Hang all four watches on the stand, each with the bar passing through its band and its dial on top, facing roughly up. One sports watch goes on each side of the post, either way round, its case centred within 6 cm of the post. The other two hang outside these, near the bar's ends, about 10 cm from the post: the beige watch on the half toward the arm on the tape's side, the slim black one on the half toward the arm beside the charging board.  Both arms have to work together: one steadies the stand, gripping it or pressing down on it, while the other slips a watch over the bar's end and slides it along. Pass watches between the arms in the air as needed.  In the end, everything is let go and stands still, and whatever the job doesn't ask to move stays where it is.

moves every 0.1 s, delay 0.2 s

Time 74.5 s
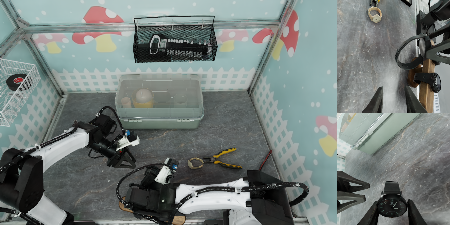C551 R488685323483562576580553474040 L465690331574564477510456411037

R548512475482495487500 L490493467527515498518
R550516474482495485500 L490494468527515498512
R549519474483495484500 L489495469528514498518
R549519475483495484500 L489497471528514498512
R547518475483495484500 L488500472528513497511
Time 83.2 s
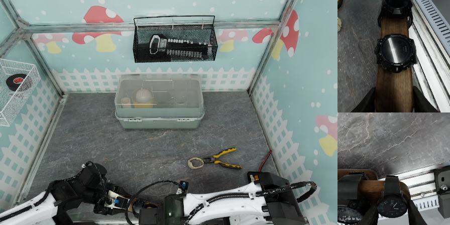C551 R509699288507598520597498476040 L462703301571570499477522405050

hold
R501500500500500500514 L500500500500500500519
R501500500500500500512 L500500500500500500519
R501500500500500500507 L500500500500500500513
hold
hold
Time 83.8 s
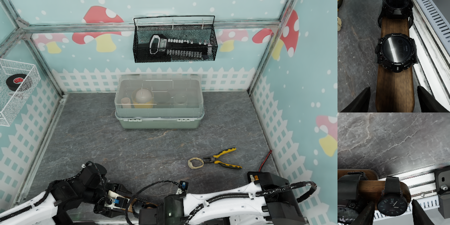C551 R509699288507598520597498476052 L462703301571570499477522405068

hold
R501486500500501499500 L494486502499499500500
R501472500499502498500 L488471504498497500500
R506471510497507496500 L490461510494491500500
R514479520495512492500 L495459512490487499500
R524494528493515488495 L500472510485484500496
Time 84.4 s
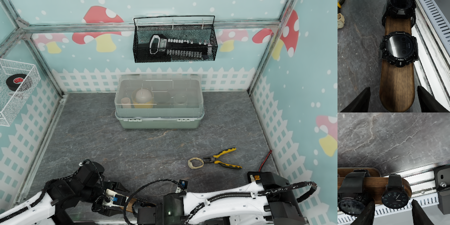C551 R506692290505598519596500473051 L459695305572570505485522404068

R527502527491514487495 L502481510482481500500
R525506524489512489494 L504485513481478500494
R522506522488512492500 L506483518483476500500
R520506522487512495495 L506481522485475499495
R519505522487512496500 L507481523486474498500
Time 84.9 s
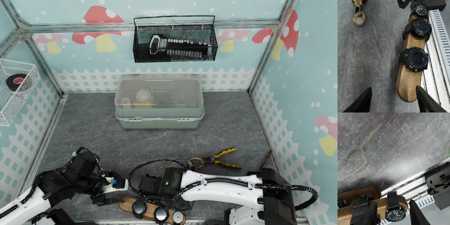C551 R514693304520598509586487451043 L460687310570571508508503400061

R517504523488512499495 L506482524486474498495
R515504523488512500500 L507481525487474497500
R514503523489512503495 L508479527488474496495
R513503524489512504500 L508479527488474496500
R512502525491511506495 L507478527489474495495
